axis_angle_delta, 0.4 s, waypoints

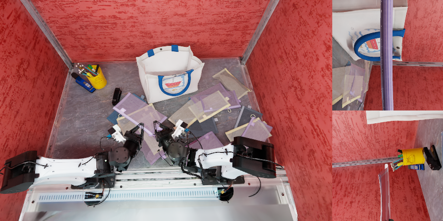R 206 0 204, 87 49 -4, -7 5 -100, 2. L 194 63 209, 92 -38 -11, 9 -7 99, 3. Camera -115 -40 934, 47 -1 -88, -3 -100 -1

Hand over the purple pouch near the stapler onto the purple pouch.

right position: 0.0 0.2 0.2; rotation: -0.03 -0.32 0.95 0.9; gripper: 0.0
left position: -0.1 -0.2 -0.2; rotation: 0.51 0.12 -0.85 1.2; gripper: 0.0
